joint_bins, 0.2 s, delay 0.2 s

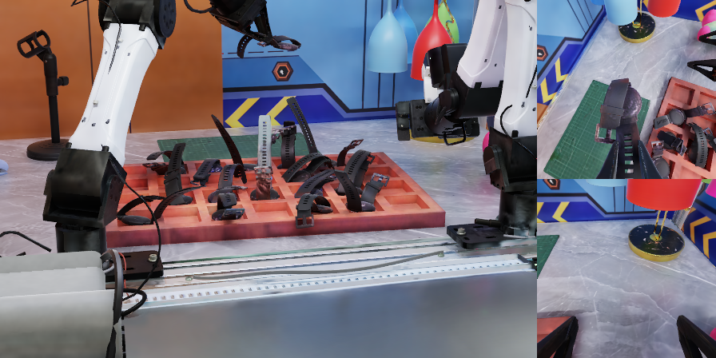R joints 4 89 19 46 11 3, 374 -317 82, 91 -15 -40, -14 -99 4, 96. L joints -29 133 141 -59 26 32, 471 -33 239, 30 -64 -71, -93 -36 -7, 19. Camera -1071 299 471, 93 -21 -30, -22 -98 0

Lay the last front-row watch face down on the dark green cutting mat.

128 128 128 128 128 128 255 129 129 109 143 130 131 38
